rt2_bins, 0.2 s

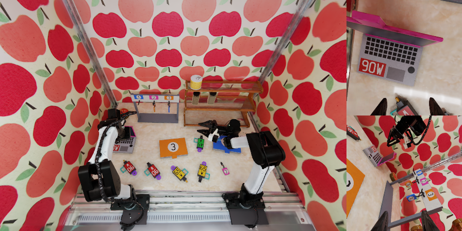R 350 -84 198, 14 99 4, 42 -10 90, 43. L 316 369 157, 34 8 -94, 18 -98 -2, 51. Camera -131 77 889, 64 0 -77, -1 -100 0

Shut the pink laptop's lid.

0 128 128 128 128 128 128 139 139 140 134 127 128 122 116
